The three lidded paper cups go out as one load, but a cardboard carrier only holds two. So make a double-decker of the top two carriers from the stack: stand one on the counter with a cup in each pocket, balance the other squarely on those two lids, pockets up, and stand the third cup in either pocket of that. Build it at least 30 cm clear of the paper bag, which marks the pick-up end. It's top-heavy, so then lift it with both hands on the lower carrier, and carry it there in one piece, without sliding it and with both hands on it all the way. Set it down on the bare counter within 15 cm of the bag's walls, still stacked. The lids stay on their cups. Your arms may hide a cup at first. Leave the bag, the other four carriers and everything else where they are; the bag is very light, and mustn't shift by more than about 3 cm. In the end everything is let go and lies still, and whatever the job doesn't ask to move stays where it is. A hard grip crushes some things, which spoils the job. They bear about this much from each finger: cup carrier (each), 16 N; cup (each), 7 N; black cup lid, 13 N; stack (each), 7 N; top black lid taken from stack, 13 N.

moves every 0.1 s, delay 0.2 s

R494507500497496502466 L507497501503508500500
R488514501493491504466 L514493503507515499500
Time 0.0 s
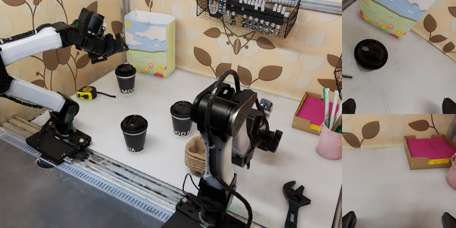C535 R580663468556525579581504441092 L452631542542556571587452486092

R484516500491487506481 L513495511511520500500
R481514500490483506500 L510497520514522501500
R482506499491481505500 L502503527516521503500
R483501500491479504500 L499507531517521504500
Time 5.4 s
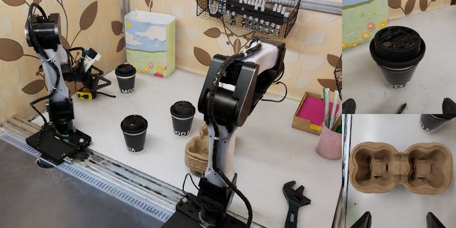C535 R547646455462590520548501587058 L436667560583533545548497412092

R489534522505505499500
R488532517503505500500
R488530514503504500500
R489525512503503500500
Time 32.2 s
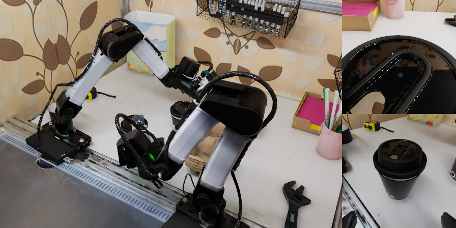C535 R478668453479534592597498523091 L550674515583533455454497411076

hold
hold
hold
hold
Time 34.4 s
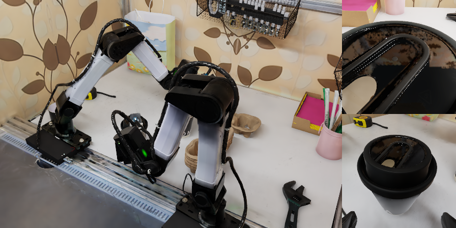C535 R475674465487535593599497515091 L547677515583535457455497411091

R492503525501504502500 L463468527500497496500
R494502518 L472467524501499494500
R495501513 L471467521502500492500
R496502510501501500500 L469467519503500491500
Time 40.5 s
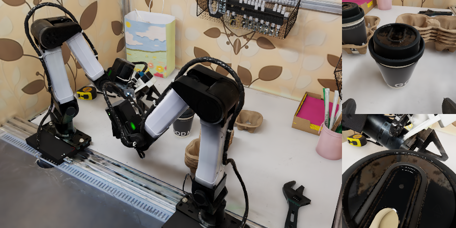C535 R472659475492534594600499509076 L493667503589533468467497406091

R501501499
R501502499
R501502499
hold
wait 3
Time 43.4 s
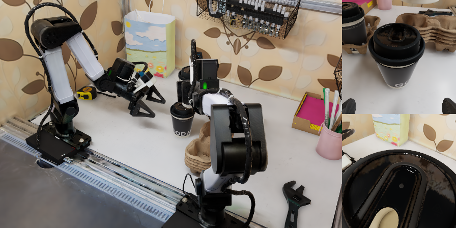C535 R523637488484538591599500517076 L493667503589533468467497406091

R528485517505493501500
R521485515505494501500
R518485515505492500500
R521485516505492500500
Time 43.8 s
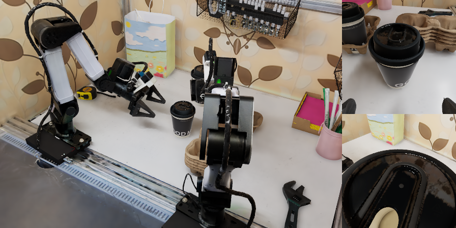C535 R534637490483538591598502517076 L493667503589533468467497406091

R530485519505493500500
R522487515505494500500
R520487515505493500500
R523486516505493499500
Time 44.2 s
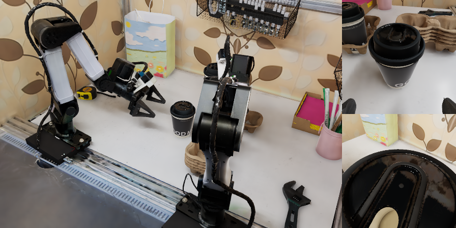C535 R544637494482538591598502518076 L493667503589533468467497406091

R532486519505493499500
R525488515504495499500
R523491514504494499500
R525492515504494499500
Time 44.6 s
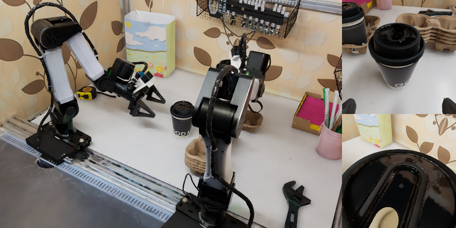C535 R555635498482536591598501519076 L493667503589533468467497406091

R533492519505495499500
R525494514504496500500
R522499515505495499500
R523502517506495498500
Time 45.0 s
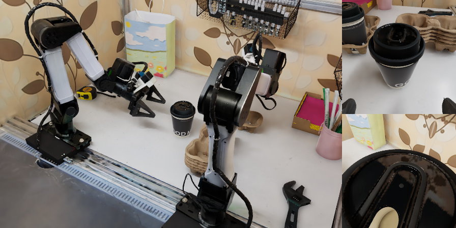C535 R565635501482535592598501519076 L493667503589533468467497406091

R524502519506495497500
R522513517505496498500
R516521515505495498500
R511522514505495498500
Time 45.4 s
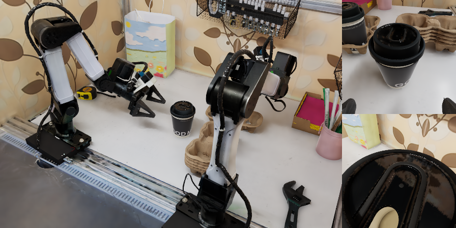C535 R572640504481534592598500520076 L493667503589533468467497406091

R508529511504496499500
R504534508503496500500
R501536506502496500500
R500542505501496501500
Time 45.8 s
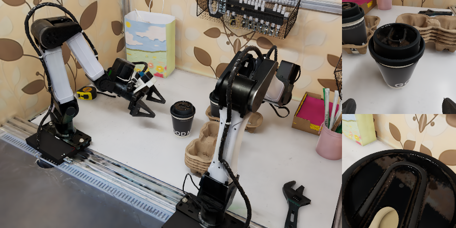C535 R576648507481533592598498521076 L493667503589533468467497406091

R500541504502496501500
R500530503502497501500
R498527502502497501500
R498523501502497501500
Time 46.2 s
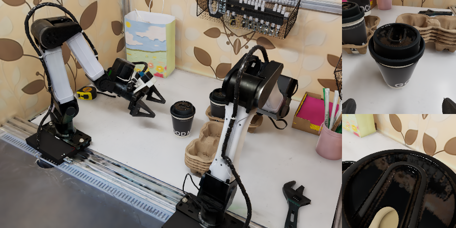C535 R576662508479535591598500522076 L493667503589533468467497406091

R497524501501497501500
R497521500500497502500
R496518500500497502500
R497516500501497502500
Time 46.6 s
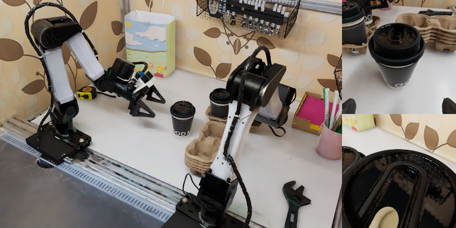C535 R576668507479535591598500522076 L493667503589533468467497406091

R496518500500497502500
R496519499499497503500
R496518499499497503500
R496514499500497503500
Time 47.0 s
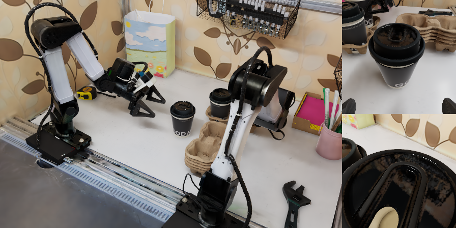C535 R576671508479535591598500522076 L493667503589533468467497406091

R496515499500497503500
R495516499500497503500
R495515499500497503500
R495512499499497503500
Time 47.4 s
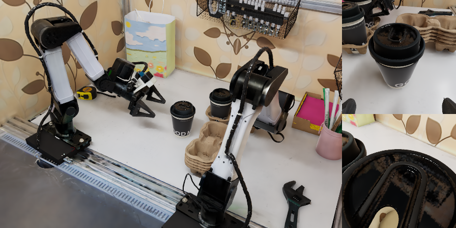C535 R576673508479535591597500522076 L493667503589533468467497406091

R495509499500497503500
R496508499500497503500
R496508499500497503500
R496508499500497503500
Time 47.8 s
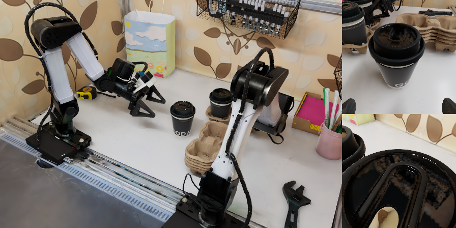C535 R576674507479535591597500522076 L493667503589533468467497406091

R496507499499498503500
R496507500499499502500
R497507499498499502500
R499506499498500502500
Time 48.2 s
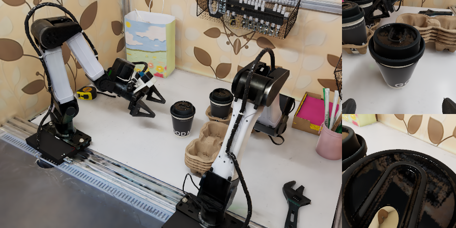C535 R576674507477533592597500524076 L493667503589533468467497406091

R499506499497500502500
R498506499497501502500
R498506499497501502500
R499506499497501502500
